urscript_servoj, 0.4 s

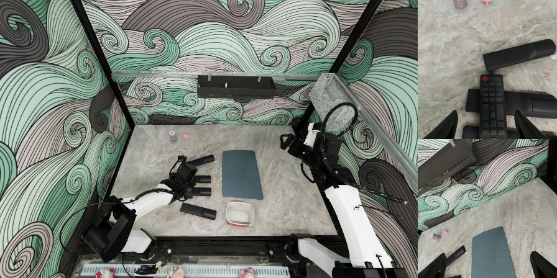R joints 0 62 67 -32 -5 27, 347 -285 335, 89 10 -44, -12 -89 -44, 96. L joints -34 80 38 -10 -26 -30, 318 175 90, 70 4 -71, 8 -100 2, 63. Camera -119 64 901, 64 -1 -77, 1 -100 2
servoj([0.0087, 1.0869, 1.1756, -0.5533, -0.0840, 0.4655]) # right
rq_move(0) # right
servoj([-0.5850, 1.3964, 0.6605, -0.1694, -0.4500, -0.5273]) # left
rq_move(88) # left

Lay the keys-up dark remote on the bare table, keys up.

servoj([-0.6096, 1.4447, 0.6551, -0.1485, -0.4879, -0.5552]) # left
rq_move(90) # left
